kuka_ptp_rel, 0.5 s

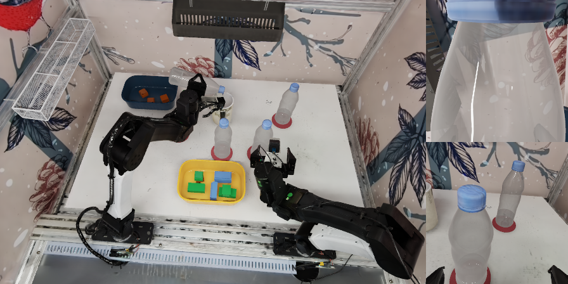R joints 55 58 19 17 61 12, 268 -185 180, 97 -15 -20, -12 -98 15, 90. L joints -29 115 66 47 -25 100, 532 98 206, 100 -6 -5, -4 19 -98, 63. Camera -192 -7 946, 53 3 -85, 7 -100 1

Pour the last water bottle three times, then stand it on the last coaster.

R: GRIP(90.7)
L: PTP_REL {A1 0.06, A2 0.08, A3 0.22, A4 -0.13, A5 0.08, A6 -0.06}
L: GRIP(21.8)
